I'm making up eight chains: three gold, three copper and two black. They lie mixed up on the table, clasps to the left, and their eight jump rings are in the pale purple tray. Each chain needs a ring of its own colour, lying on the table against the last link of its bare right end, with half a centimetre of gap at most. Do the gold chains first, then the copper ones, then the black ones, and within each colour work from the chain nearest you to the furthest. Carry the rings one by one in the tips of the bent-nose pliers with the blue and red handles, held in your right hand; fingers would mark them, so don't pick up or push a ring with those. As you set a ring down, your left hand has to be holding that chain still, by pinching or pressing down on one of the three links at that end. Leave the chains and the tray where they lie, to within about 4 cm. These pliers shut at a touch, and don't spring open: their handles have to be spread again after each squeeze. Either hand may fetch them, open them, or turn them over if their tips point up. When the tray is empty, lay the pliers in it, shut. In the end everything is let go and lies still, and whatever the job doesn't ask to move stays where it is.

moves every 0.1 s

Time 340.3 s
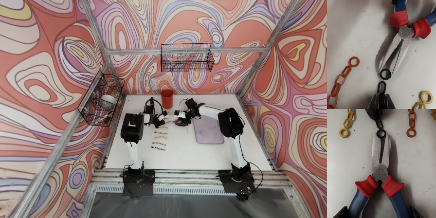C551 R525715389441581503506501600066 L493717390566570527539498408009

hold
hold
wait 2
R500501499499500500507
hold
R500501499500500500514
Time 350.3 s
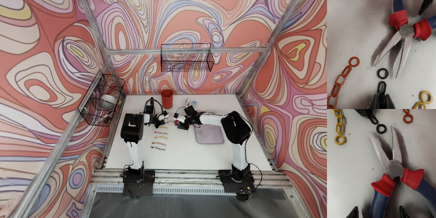C551 R524716382447582521538500593042 L493717390566570527539498408008

R500500500500500499484
R500499500500500500484
R500499500500500500484
R500499500500500500484
R500499500500500500486
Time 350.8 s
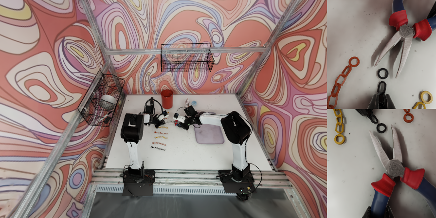C551 R524716382447582521538500593017 L493717390566570527539498408008

R500500500500500500489
R500500500500500500493
R500499500500500500493
R499485502503500502493
R497471504506500505490
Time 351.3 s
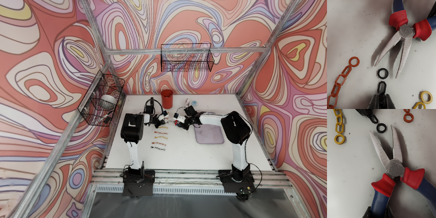C551 R524716382447582521538500593016 L493717390566570527539498408008

R497458505508500506490
R496444506509500507490
R502441506509503507490
R508444506507506506490
R522457505505512504490
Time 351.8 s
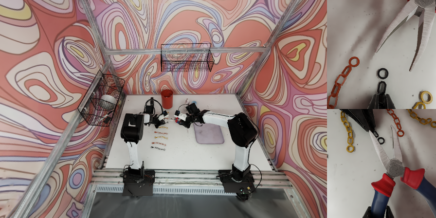C551 R525705381445580525539498592016 L493717390566570527539498408008

R535470502503517503490
R545480500501521501490 L500500500500500500519
R546482502501523501490 L500500500500500500519
R534479506503520502490 L500500500500500500511
R533478507504520503490
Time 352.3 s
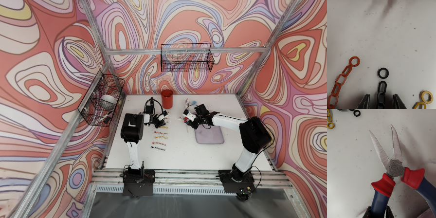C551 R541704379454583533558500582016 L493717390566570527539499408027

R536478505504521503490
R532480506505518503490
R535480507505520502490 L501495501501500500500
R536482507505520502490 L501490502503500500500
R532484506505518502490 L501488503503500500500
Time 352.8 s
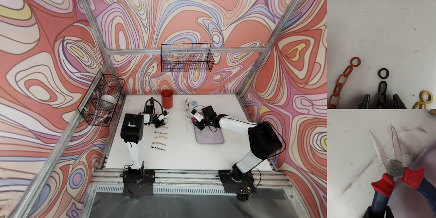C551 R555704377463584540574501568016 L493716391566570528539500408027

R534488506505519502490 L501483504504500499500
R536493505505520502490 L501482504505500499500
R532493506505518502490 L501484503504500499500
R530496508506517502490 L501485503504500499500
R527498511508516502490 L501487502503500499500
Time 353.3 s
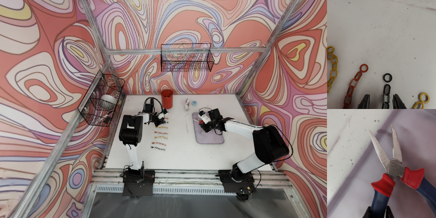C551 R568709374473587542585502552016 L493710392566568532539505408027

R522503511508514502490 L501484501
R517505512508512502490 L500480501
R509499516510509502490 L500477500501500500500
R504497518510506502490 L500476500
R502494517509505502490 L498474495499503502513
